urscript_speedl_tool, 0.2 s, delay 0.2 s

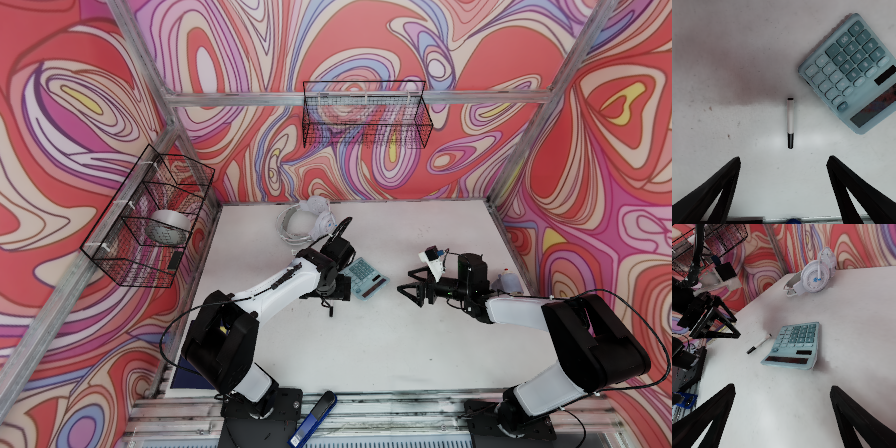R 199 761 413, -86 35 38, 51 45 74, 93. L -39 767 382, 0 97 24, 100 1 -4, 92. Camera 869, -1 77 64, 100 1 0

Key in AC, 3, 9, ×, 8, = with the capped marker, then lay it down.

speedl(in_tool([0.000, 0.000, 0.000, 0.00, 0.00, 0.00]), a=5) # right
rq_move(0) # right
speedl(in_tool([-0.001, -0.002, 0.001, 0.00, 0.00, 0.00]), a=5) # left
rq_move(1) # left
